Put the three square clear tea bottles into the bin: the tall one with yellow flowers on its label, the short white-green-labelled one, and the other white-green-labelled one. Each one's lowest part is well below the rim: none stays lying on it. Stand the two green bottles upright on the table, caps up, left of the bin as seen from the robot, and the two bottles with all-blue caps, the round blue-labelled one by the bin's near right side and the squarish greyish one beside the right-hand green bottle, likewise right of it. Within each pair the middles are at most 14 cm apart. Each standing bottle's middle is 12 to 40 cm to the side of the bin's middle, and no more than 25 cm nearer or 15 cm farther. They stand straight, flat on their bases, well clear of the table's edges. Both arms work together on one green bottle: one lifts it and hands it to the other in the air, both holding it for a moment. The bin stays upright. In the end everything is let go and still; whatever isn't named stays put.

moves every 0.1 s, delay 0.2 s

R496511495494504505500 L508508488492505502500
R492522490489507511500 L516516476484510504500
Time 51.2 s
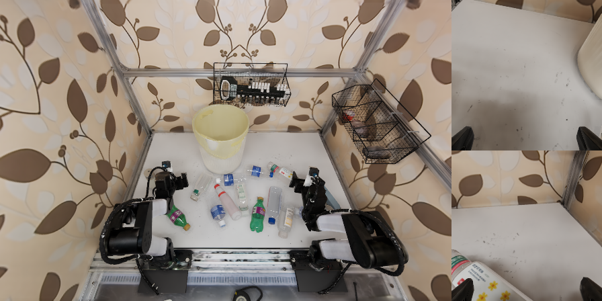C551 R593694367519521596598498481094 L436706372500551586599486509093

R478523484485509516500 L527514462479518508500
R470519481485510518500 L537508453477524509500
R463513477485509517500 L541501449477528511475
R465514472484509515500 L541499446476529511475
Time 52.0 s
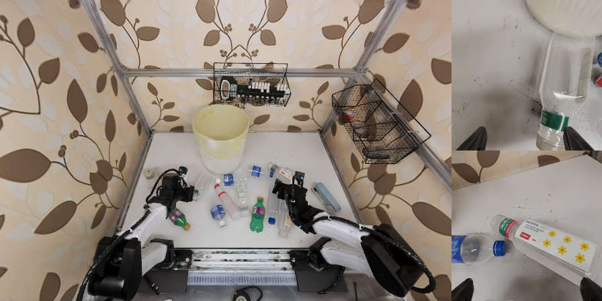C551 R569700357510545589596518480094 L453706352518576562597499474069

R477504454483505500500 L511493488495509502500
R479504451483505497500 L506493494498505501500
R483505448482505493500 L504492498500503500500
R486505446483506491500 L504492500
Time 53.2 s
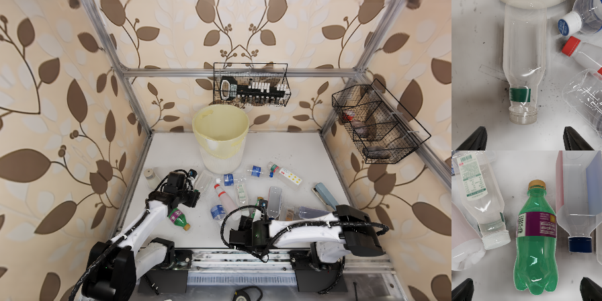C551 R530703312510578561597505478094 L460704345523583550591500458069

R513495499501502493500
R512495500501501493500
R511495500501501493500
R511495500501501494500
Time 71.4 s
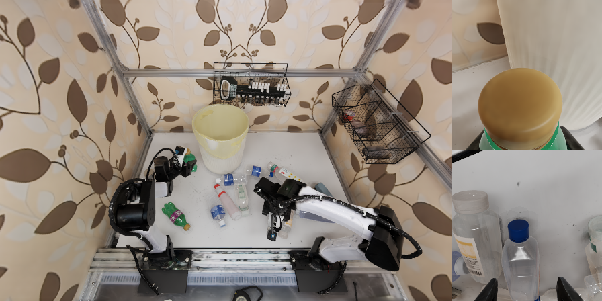C551 R548699319502599514405498530051 L454692388548530582586499450057

R500506494495498500500
R500506494495499500500
R501506494495500500500
R501505495495500499500
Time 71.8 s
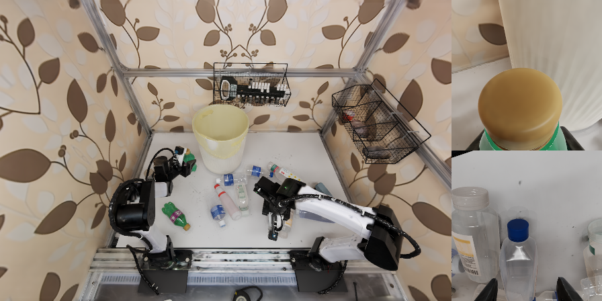C551 R548699319502599513403499526051 L454692388548530582587499450057

R501503496496500499500
R501501497
R501499498
R502499499
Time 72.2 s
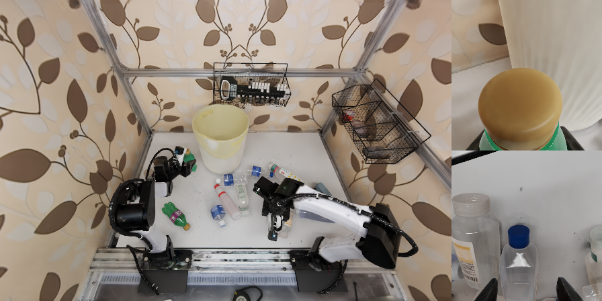C551 R548701318502600509403500526051 L454692388548530582587499450057

R502499499
hold
hold
hold
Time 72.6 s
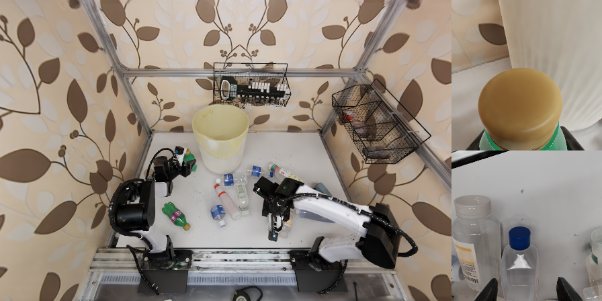C551 R548701318502600508403500526051 L454692388548530582587499450057

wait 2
R499499501
R495506504503501502500
R491512507504501504500
R491529507504502505500 L500501501502500500490
R493542506504502504500 L500503503504500500490
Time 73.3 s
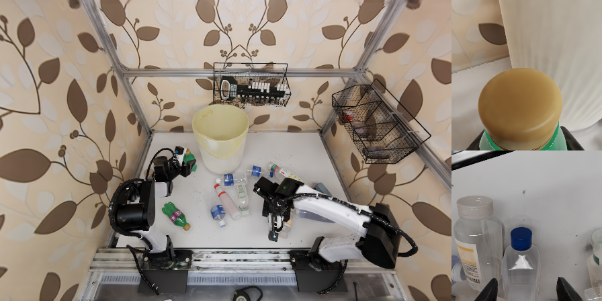C551 R548701318502600508403500526051 L454692388548530582587499450057

R496545503503502502500 L500511502504500500490
R495541504502502502500 L501518500503500500490
R496529504502502502500 L501521498
R499522502502502501500 L501519497501500500490
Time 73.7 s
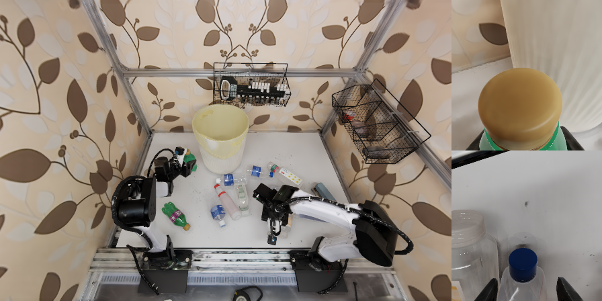C551 R549713317503600507403501526051 L454695389548529583587499450057

R499513502 L501512498501501500490
R498507502 L501507498501501500490
R498504503 L501503498
R499504502 L501502497
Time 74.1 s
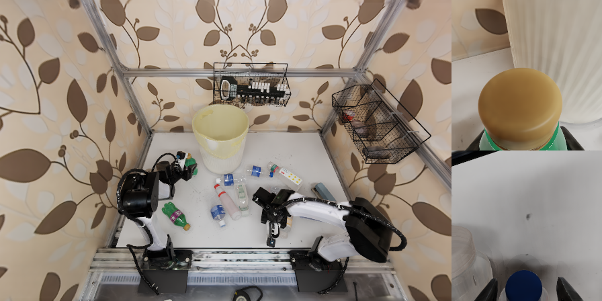C551 R549719317503600507403501526051 L454702389548530582587498450057

R499504502 L502501497
R500504501 L502501496
R500504501 L502502496
R501503501 L502502496
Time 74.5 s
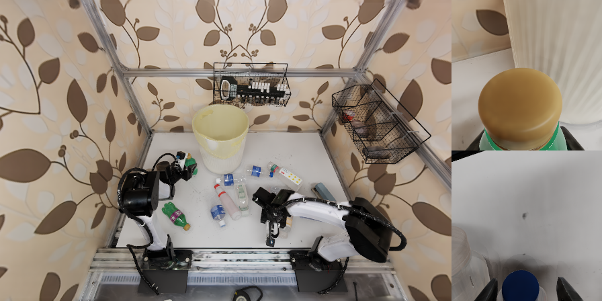C551 R549719317502600508404500527051 L454702389548529583587499450057

R500501501500500500469 L502502497499501500537
R500501501500500500469 L502501498500501500537
R504489497498501498484 L498500488496501500523
R508477493496501496491 L495498479493502499500
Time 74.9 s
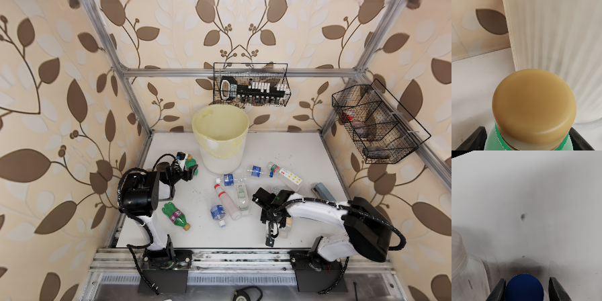C551 R549720317503600509404500528033 L454702388548529583587499450081

R505453504499509503491 L490490466489499498500
R500433518504517511491 L488480460487497498500
R498426536510527520490 L499483457482494499500
R499431545512534525490 L510494457476491499500
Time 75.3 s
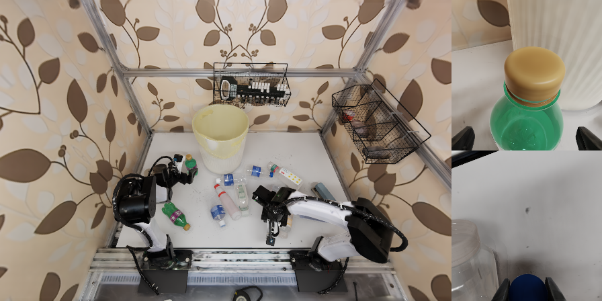C551 R550713318503600508405500532029 L451701382547534582588494452092

R503442550512537528490 L524511456469490500500
R503446554512539530490 L533522454463490500500
R500446561514539532490 L538526456461491503500
R496444568517539534490 L538521461462491506500
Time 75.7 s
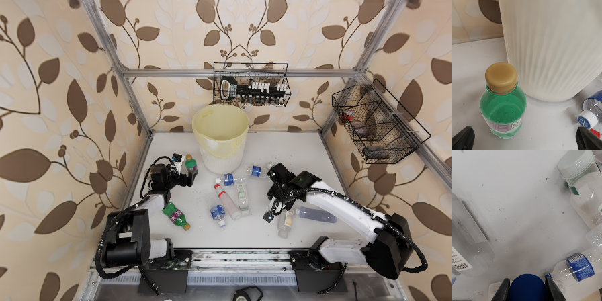C551 R552694334486596524426474562029 L456692371544544578590488457092

R495444573518538536490 L540514465464491510500
R496445577518538537490 L539512465466491513500
R499447581517537539490 L539514467466488517500
R500447583518535540490 L536517467467485520500
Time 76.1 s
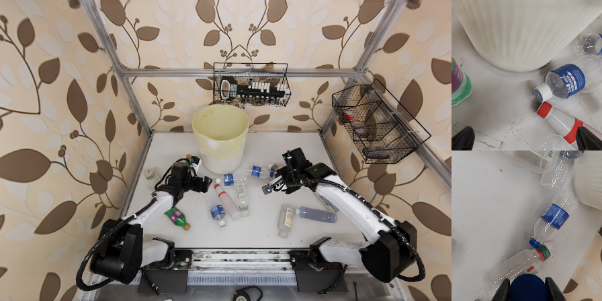C551 R555683352476587544467450580029 L474695360542569559590478462092

R504446583519533541490 L535515473472480522500
R506444584520532542490 L533511478477476523500
R510442584521530544490 L532508487484472521486
R513442584522528545490 L531505494489469520486
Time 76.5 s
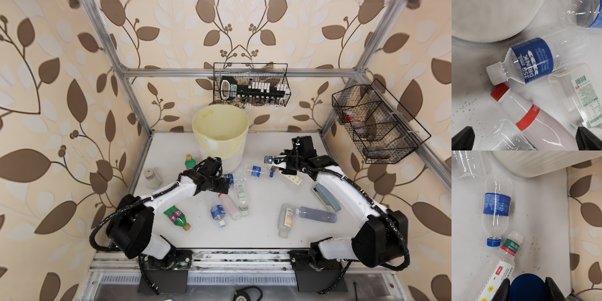C551 R559676374472573562517440578029 L494699353527589538595483473092

R517442581523525546490 L528504499494469517492
R519441579524523547490 L526503502498470514500
R522442576526521548490 L518502502500478511500
R523443572527519548490 L512501501501485509500
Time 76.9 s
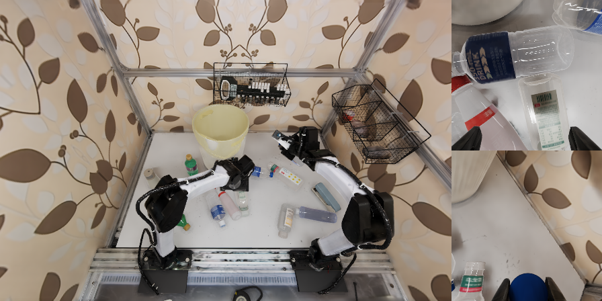C551 R566671398473555579563448558029 L512702354507595531600494497079

R521451566527515547490 L500499499501491508500
R520457561528512546490 L493497497501494507500
R513473549525508539490 L489496496501497507500
R509485538523505532490 L490496496501498507500
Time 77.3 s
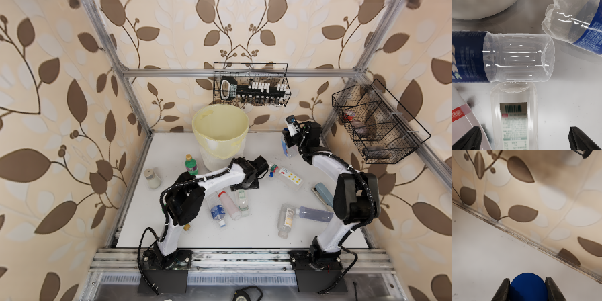C551 R575670418475534591591476534029 L520703356500595531599496511079

R503491523517501519490 L491496496501499507500
R501496512513499509490 L491496496501499507500
R500487505511499504490 L492497497501499506500
R500482503510499502490 L494498498500500504500
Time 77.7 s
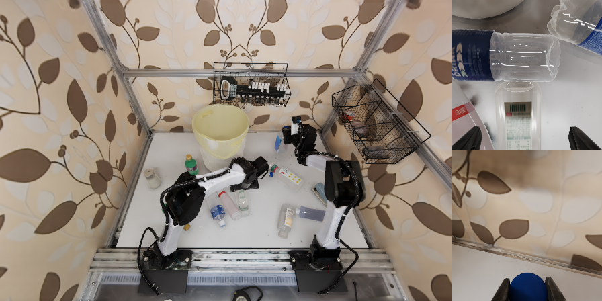C551 R578678429476521595597500524029 L519703355497595531599498513079

R500478503510499501490 L496500499
R499479503509499501490 L498501499
R499480503509499500490
R499481503508499500490
